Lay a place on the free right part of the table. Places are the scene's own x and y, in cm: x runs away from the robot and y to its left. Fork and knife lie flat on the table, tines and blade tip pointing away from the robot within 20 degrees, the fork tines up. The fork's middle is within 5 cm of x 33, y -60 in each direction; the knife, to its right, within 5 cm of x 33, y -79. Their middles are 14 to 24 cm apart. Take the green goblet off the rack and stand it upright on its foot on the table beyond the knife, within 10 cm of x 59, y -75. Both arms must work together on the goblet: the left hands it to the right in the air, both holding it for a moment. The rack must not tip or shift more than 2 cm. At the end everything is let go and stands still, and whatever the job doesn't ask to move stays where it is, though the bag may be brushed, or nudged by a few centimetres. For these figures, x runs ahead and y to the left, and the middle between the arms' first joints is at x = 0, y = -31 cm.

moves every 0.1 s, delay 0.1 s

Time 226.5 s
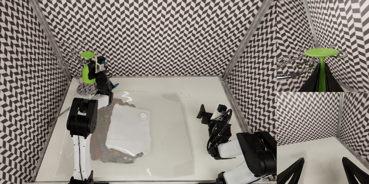C552 R597685373518506598598507482096 L430648424439468573568525568009

hold
L502501499
L505501498
L512501494
L519501490
R496499502500500503500 L526501484
R492499505500499505500 L527501479
R483496512500499512500 L526497475502500497491
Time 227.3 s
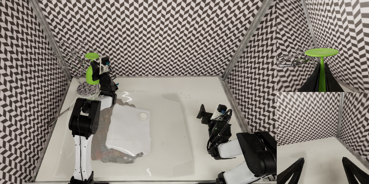C552 R597686373517506598598508482096 L437650422440469574569526567009

R475493517500498518500 L524491473503501494491
R469492520499498523500 L523486472505502487491
R468493518497499526500 L522481471507504481491
R467494515496500527500 L520482475510507477491
R466493514496501527500 L518488480510508476491
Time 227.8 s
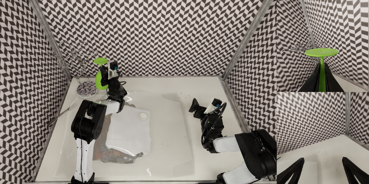C552 R584682380509507599595530489096 L449651414441475577574519564009

R465493511495502527500 L515496486511510477491
R465491509494502527500 L514501489512511479491
R479495505495503520500 L508501492510508484491
R480493502495503520500 L509496492511508484491
R476492501495503520500 L512492491513510483491
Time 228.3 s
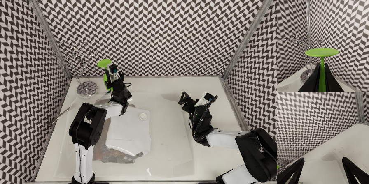C552 R569678385503512599582557491096 L455651411444480580582494556009

R478490501496502517500 L511492491511509486491
R473485500497502518500 L513491491512510485491
R473484498496503520500 L513489491513511484491
R478486498497503517500 L511488491512510486491
R474483495497502518500 L512488490512511485491
